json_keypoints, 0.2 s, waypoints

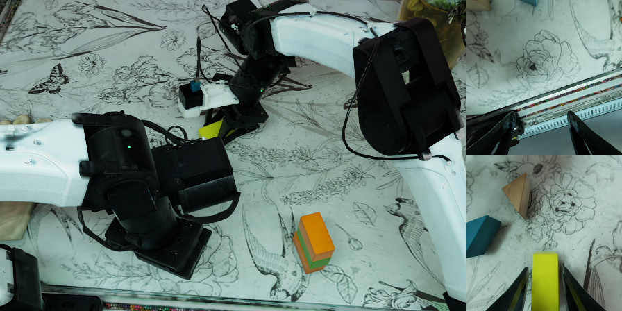R 338 66 22, -27 48 -83, 87 49 -1, 47. L 77 112 94, 4 -5 -100, -35 -94 4, 73. Camera -158 12 701, 55 3 -83, 6 -100 1
{"right": {"points": [371.3, 8.9, 122.0, 309.3, 50.1, 22.2, 367.6, 82.9, 21.8]}, "left": {"points": [72.1, 118.4, 213.9, 60.6, 68.1, 96.0, 93.0, 155.5, 92.4]}}

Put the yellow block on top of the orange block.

{"right": {"points": [369.6, 8.1, 118.0, 313.7, 52.8, 18.2, 359.5, 78.4, 17.8]}, "left": {"points": [72.2, 118.2, 213.8, 60.7, 68.3, 95.9, 92.9, 155.1, 92.4]}}
